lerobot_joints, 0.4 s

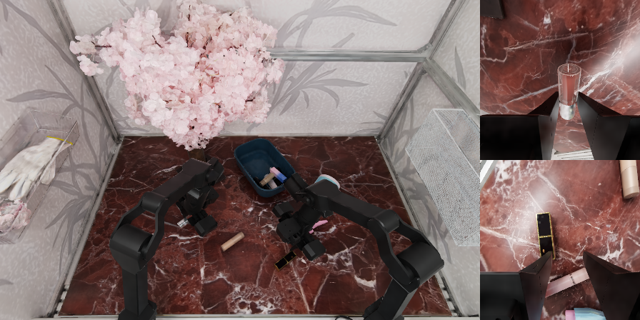R joints 30 102 68 -56 -19 -91, 244 -101 54, -16 28 -94, 86 51 0, 40. L joints -23 112 84 -70 -16 24, 319 219 62, -2 31 -95, -75 -63 -19, 18. Camera -113 56 874, 64 -1 -77, 0 -100 1
{"right_j1.pos": 29.7, "right_j2.pos": 102.4, "right_j3.pos": 68.2, "right_j4.pos": -56.0, "right_j5.pos": -19.3, "right_j6.pos": -90.9, "right_grip.pos": 47, "left_j1.pos": -23.5, "left_j2.pos": 111.7, "left_j3.pos": 83.7, "left_j4.pos": -70.3, "left_j5.pos": -16.0, "left_j6.pos": 23.8, "left_grip.pos": 21}

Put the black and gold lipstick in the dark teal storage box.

{"right_j1.pos": 31.2, "right_j2.pos": 99.6, "right_j3.pos": 63.5, "right_j4.pos": -57.8, "right_j5.pos": -20.1, "right_j6.pos": -95.8, "right_grip.pos": 47, "left_j1.pos": -23.5, "left_j2.pos": 111.7, "left_j3.pos": 83.7, "left_j4.pos": -70.3, "left_j5.pos": -16.0, "left_j6.pos": 23.8, "left_grip.pos": 13}
